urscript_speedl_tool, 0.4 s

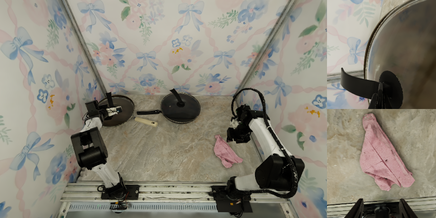R 414 727 357, 0 100 0, 99 -1 -13, 49. L -358 736 601, 13 53 84, 20 81 -55, 6. Camera 882, 1 77 63, 100 -1 0

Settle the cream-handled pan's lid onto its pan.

speedl(in_tool([0.000, 0.000, 0.000, 0.00, 0.00, 0.00]), a=5) # right
rq_move(117) # right
speedl(in_tool([0.006, -0.023, -0.003, 0.10, 0.01, 0.05]), a=5) # left
rq_move(255) # left
